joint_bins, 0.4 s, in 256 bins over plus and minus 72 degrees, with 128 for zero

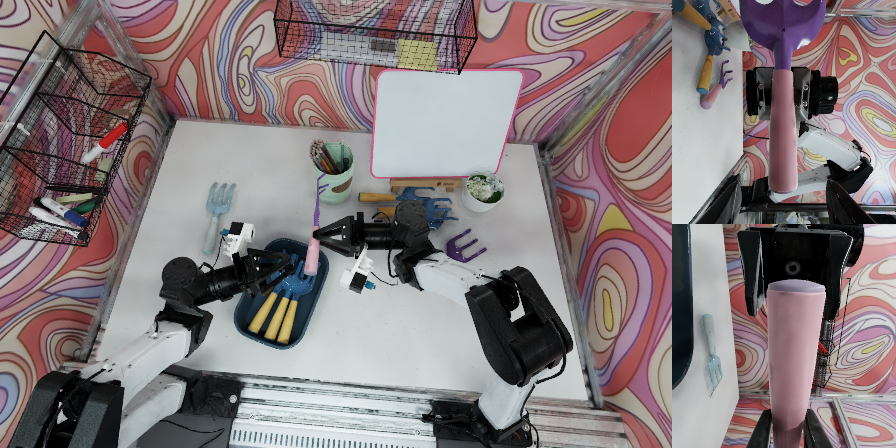R joints 31 114 58 55 -66 -90, 313 64 196, -11 99 -1, 1 1 100, 19. L joints -8 70 12 56 59 -89, 249 124 199, 40 -92 -1, 2 0 100, 55. Camera 35 18 857, 42 2 -90, 9 -100 2

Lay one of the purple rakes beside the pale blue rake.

128 128 128 128 128 128 0 117 140 134 135 115 128 137
